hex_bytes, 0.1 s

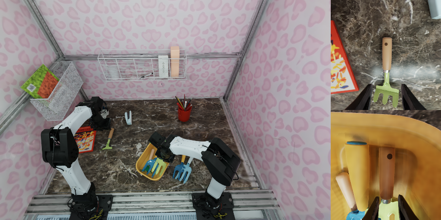R -17 829 369, -9 97 22, 90 18 -39, 30. L -389 767 525, 1 99 14, 100 -1 2, 42. Camera 873, -1 75 66, 100 2 0

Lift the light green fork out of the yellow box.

8047FE830800800800B03800800800800800800907
